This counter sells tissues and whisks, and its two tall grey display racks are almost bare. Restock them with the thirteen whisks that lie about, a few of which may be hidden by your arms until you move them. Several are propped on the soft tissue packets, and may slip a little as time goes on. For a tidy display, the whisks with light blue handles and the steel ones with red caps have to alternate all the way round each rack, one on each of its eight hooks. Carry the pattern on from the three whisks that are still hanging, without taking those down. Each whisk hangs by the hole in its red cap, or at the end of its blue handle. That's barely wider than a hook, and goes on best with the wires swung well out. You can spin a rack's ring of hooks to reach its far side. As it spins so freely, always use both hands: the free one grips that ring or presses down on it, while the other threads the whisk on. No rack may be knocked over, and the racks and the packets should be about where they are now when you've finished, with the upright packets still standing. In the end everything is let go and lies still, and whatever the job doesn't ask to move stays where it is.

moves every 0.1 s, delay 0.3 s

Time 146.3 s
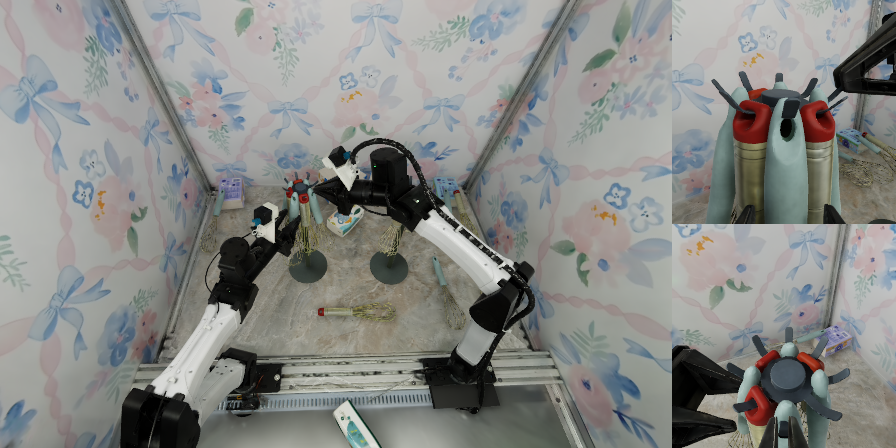C553 R488629369409526533535504594006 L474643361551493585586498448040

R503500497 L490484475489500507500
R503500497 L495480485485499510487
R503500497 L499482494482498512487
R503500496 L501480497481497513492
R503500496500500499514 L507488509480496514500
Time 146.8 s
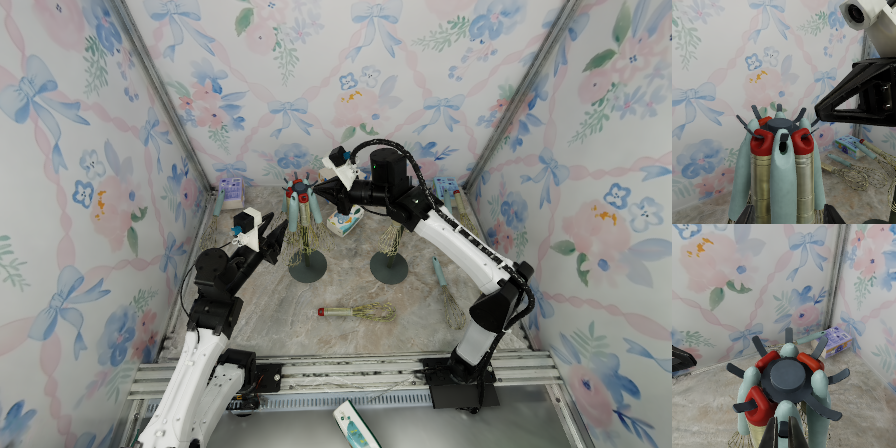C553 R488629369409526533535504594006 L468631349550491586586501450037

R503500497500500499513 L510496519479495515500
R503500497500500499510 L506507517483495513500
R503490497 L504518518487495510500
R502485498504499503500 L504526517491495507500
R508473492506499504500 L503514510496497505500
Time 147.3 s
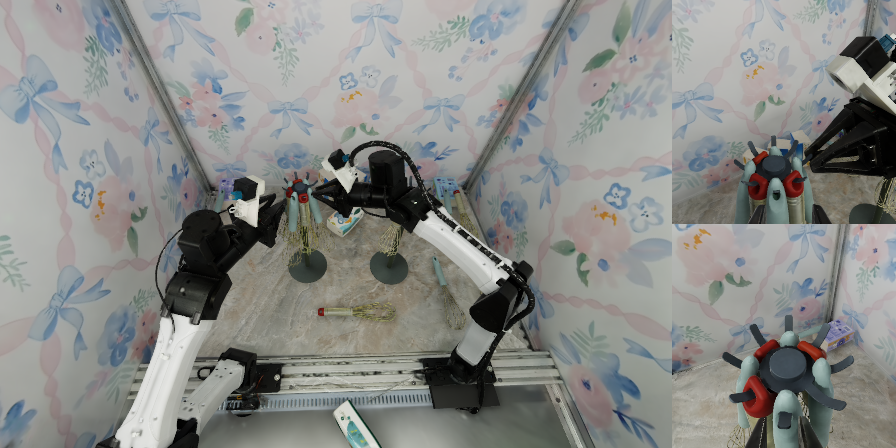C553 R488632369410528532535506593017 L471615350551506586586502449027

R515461485508499506500 L501508507498498504500
R515460484508499506500 L498503502500498503500
R528465487506500505522
R537478494503502502522
R545490500500503499513
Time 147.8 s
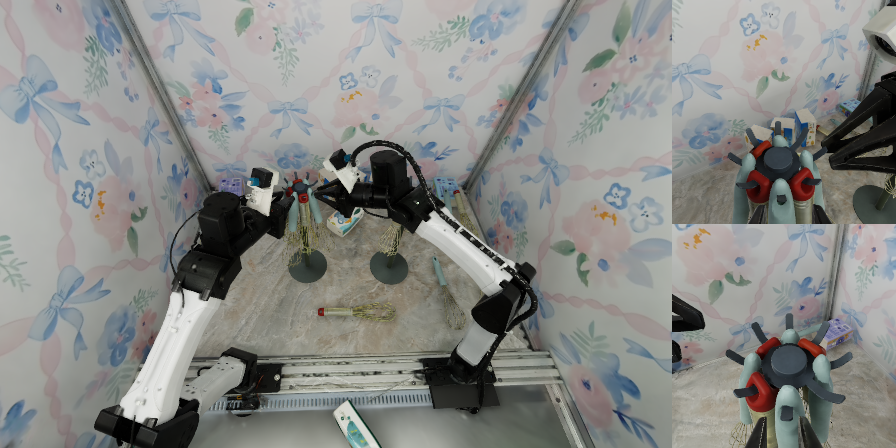C553 R490629368410527533536505593017 L473621357547521586588502452027

R532496500
R530499502498501497500
R531501506497502496500
R539501511496504496500
R534496509498504497500
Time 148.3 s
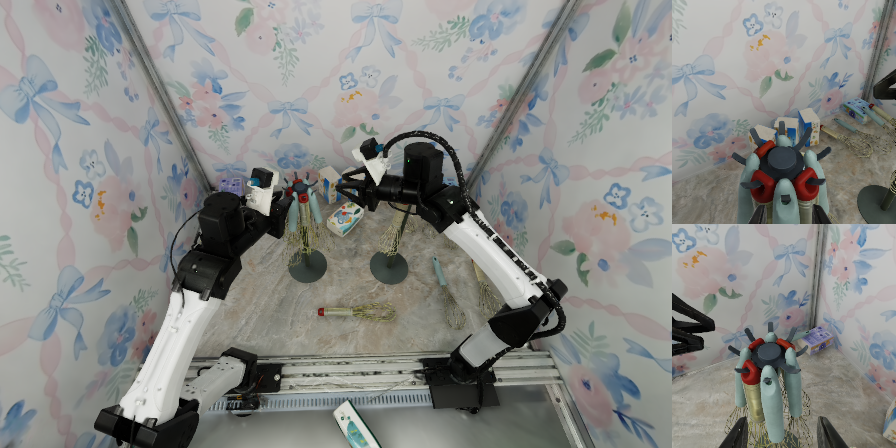C553 R504621368411524539541503591039 L473621358545521587588504453027

R533490505499503498500
R534488504499502498500
R539488506498503498500
R533490506499502498500
R530495506498502497500
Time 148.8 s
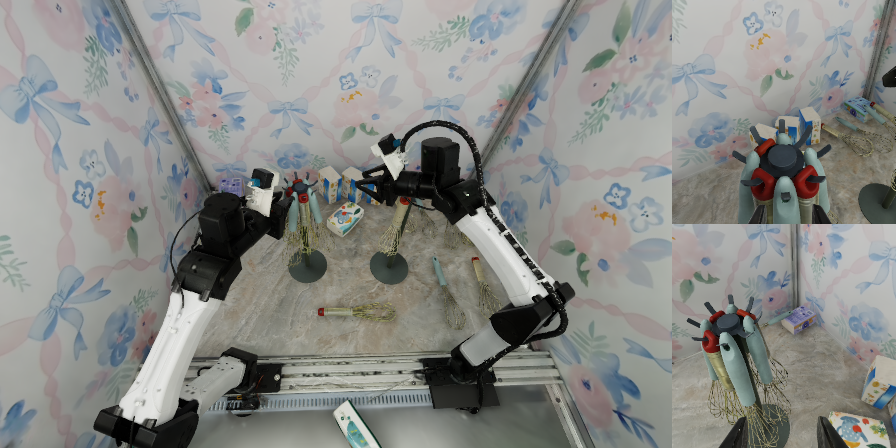C553 R516624374416532544548507587039 L473621357545521587588504453027

R531499508496502496500
R537501513495503496500
R530504513495502496500
R528509512494502496500
R528511512493502496500
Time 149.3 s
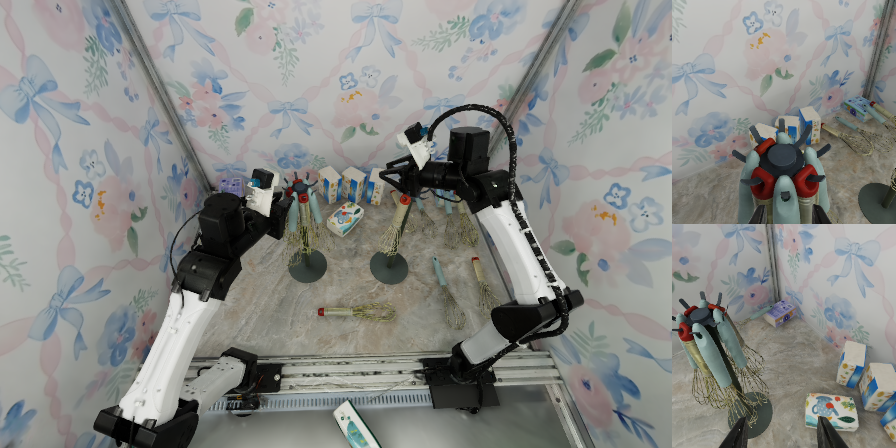C553 R532619379421535550556507583039 L473622357545521587588504453027

R535509515493503496500
R530508513494503497500
R528511513494503496500
R527515513493503496500
R532515518493504496500
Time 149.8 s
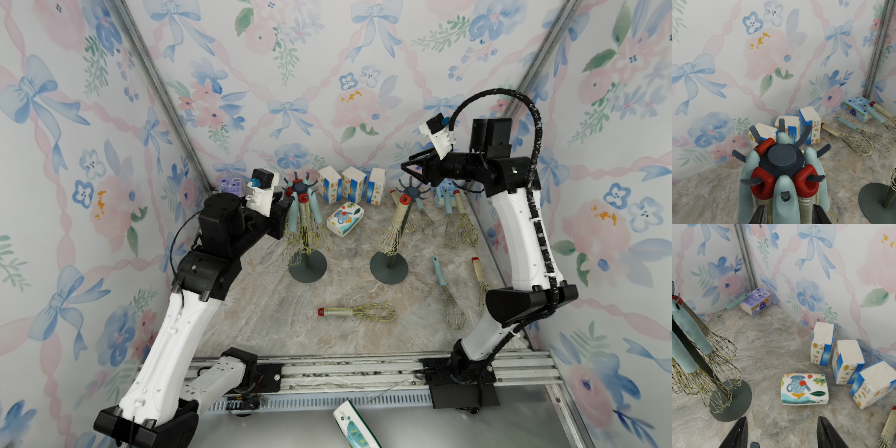C553 R547620386428541556564508576039 L473622357545521587588504453027

R528515515493504497500
R526520516492504496500
R525524516491505496500
R530527521492507494500
R526526518492506495500
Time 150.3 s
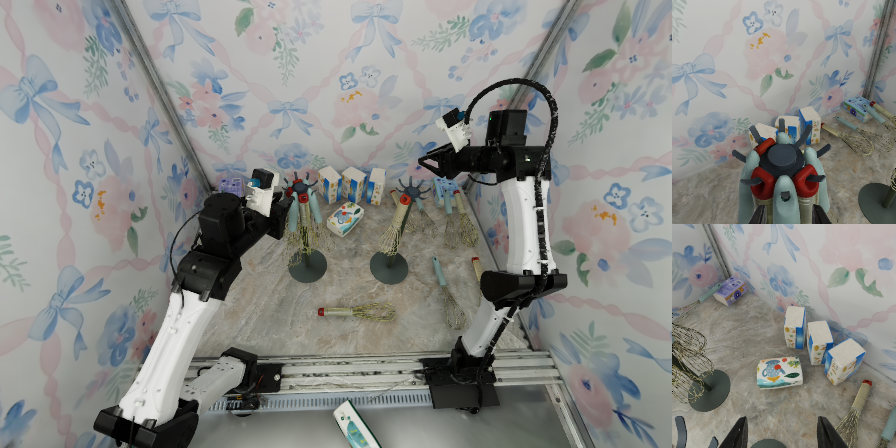C553 R559622393435548559571510570039 L473622357545521587588504453027

R524530519492507495500
R521533520492508494500
R523537523491510494500
R520532522493508495500
R518538526493509495500
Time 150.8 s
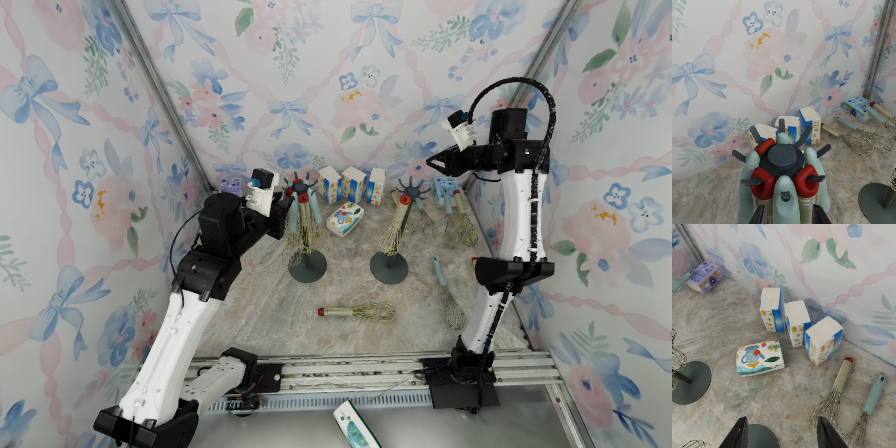C553 R568630400443556560577511563039 L473621357545521587588504453027

R515541527493510495500
R513544529493511495500
R510529524497509496500
R507528525499508496500
R502534526498508496500
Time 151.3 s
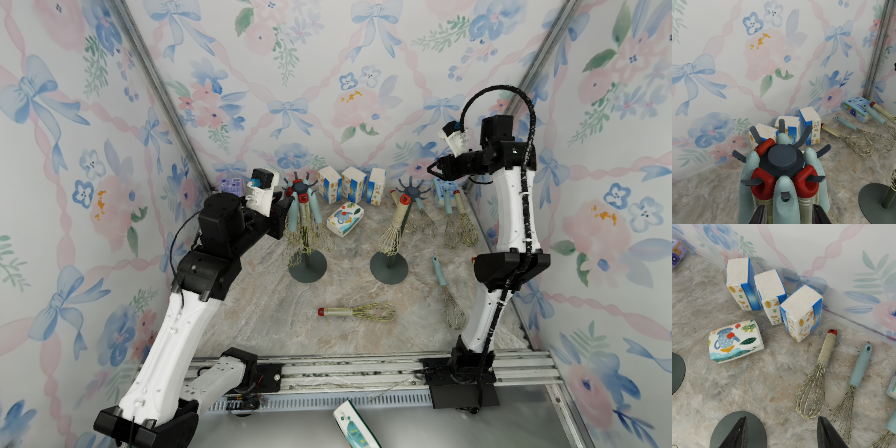C553 R574642406453566559584511554039 L473621357545521587588504453027

R498542528496508495500
R497531523498507496500
R497533525498507496500
R498539525497508496500
R498547528496509496500
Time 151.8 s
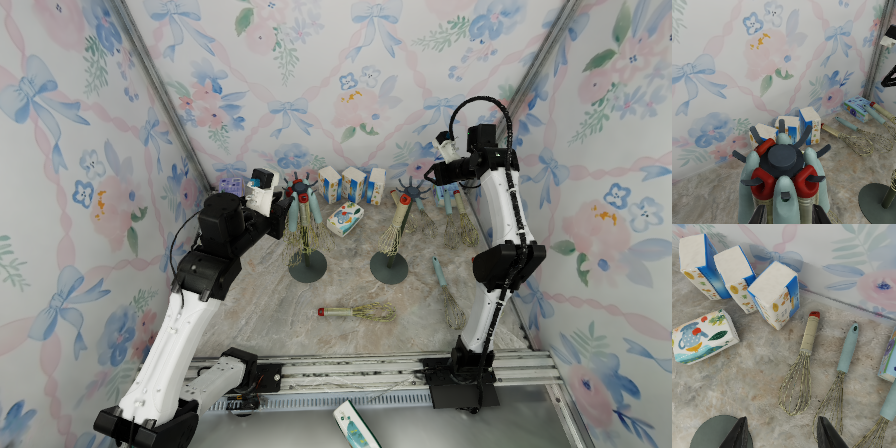C553 R577656413465573559590509542039 L473621357545521587588504453027

R497542524496507497500
R497542524496508496500
R497541524497508496500
R496545526496509496500
R496541521496507497500
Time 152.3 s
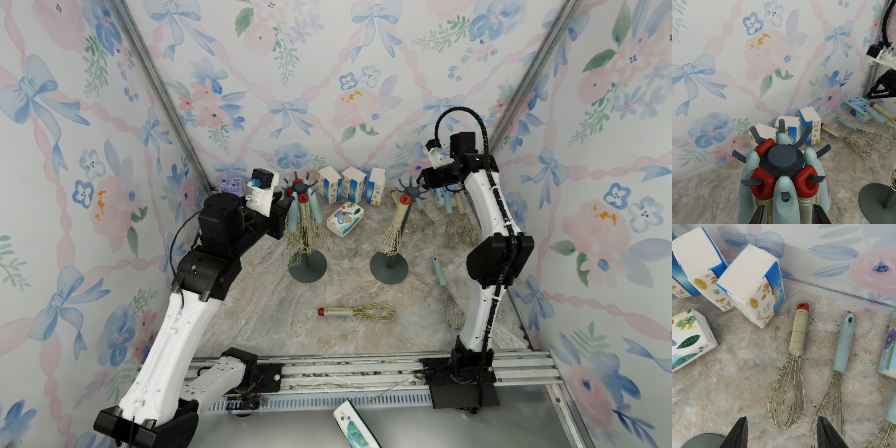C553 R576669420475577558594506534039 L473621357545521587588504453027

R497543522496507497500
R498540523497507497500
R497541525498507496500
R496534522499505497500
R495534521500503498500
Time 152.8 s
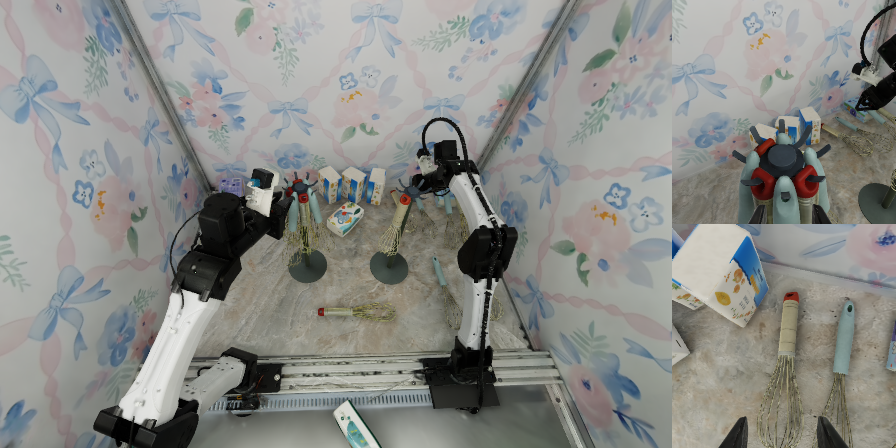C553 R575683426483582555597503526039 L473621357545521587588504453027

R496530520
R496527522502502499500
R495527520
R495524517
R494521513
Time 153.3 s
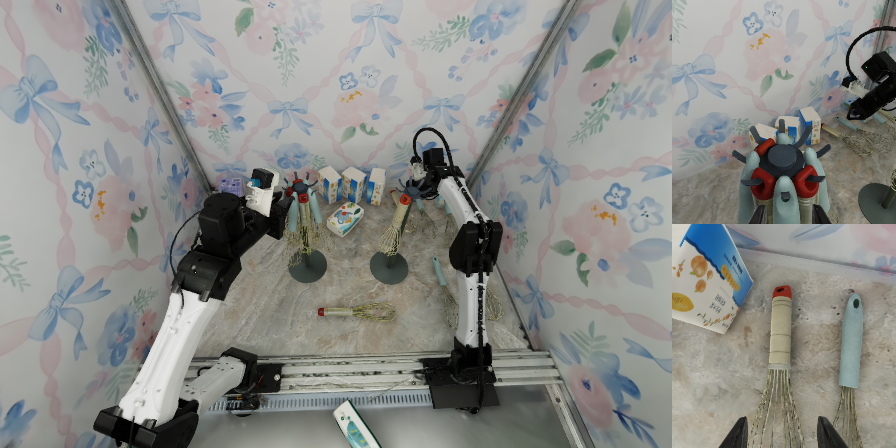C553 R575697432489584553598501520039 L473621357545521587588504453027

R494516512
R495514512
R495515511
R495516511
R494516510
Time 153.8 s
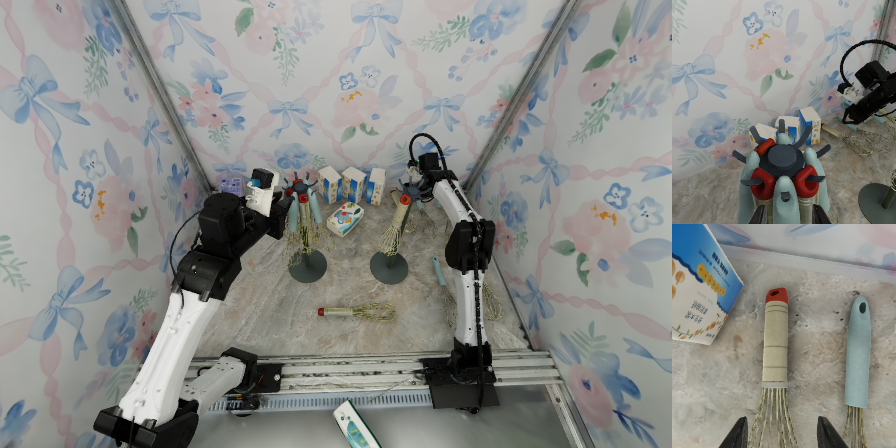C553 R575704435490584553598500519039 L473621357545521587588504453027

R494515510
R495512508
R495509507
R495508507
R495507506
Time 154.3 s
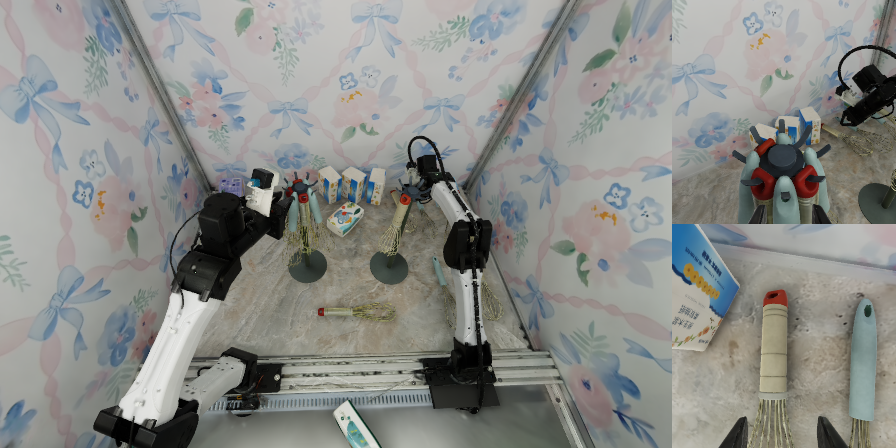C553 R575708437490584553598500519039 L473621357545521587588504453027

R495507506
R495508505
R495507504
R496505502
R498501502
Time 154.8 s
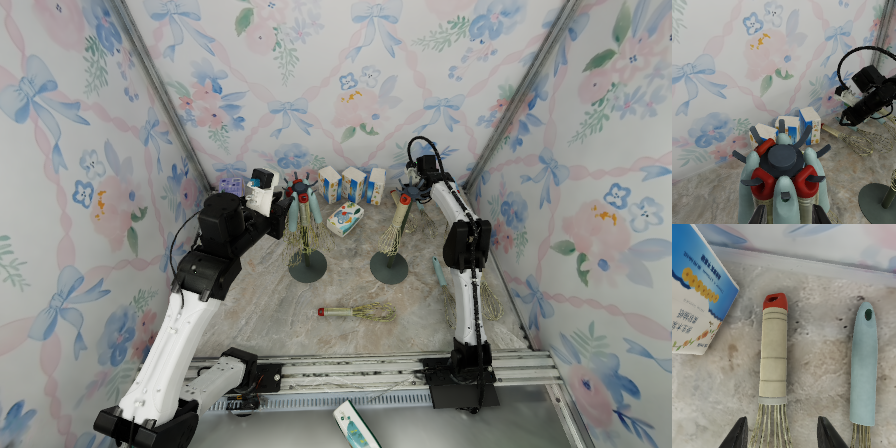C553 R574708438490584554598500519039 L473621357545521587588504453027

R500498502
R501497501
hold
hold
hold
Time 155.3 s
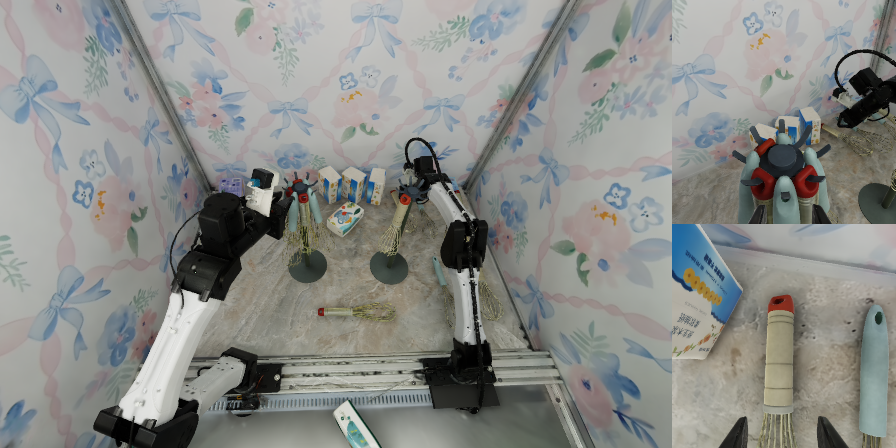C553 R573710439490584554598500520039 L473621357545521587588504453027

hold
R498512508502501501500 L503503505499500500500
R496523517504502501500 L506506510497501501500
R496523516504502501500 L505506510
R495529516503502500500 L504508511497500501500
R493523516503501500500 L503509508497500501500
R493518518505501501500 L502508507
R494512515504501501500 L502508507
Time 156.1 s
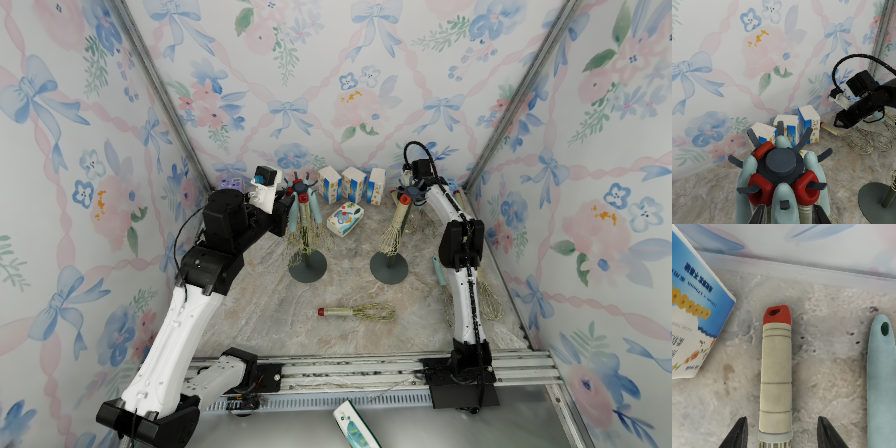C553 R573715443490582556598500518039 L474622359545523586588504452027

R496510511 L503509508497500501500
R497508510 L503510509497500501500
R497507509 L503511510496500501500
R497508505 L502509507
R497509504 L501505504
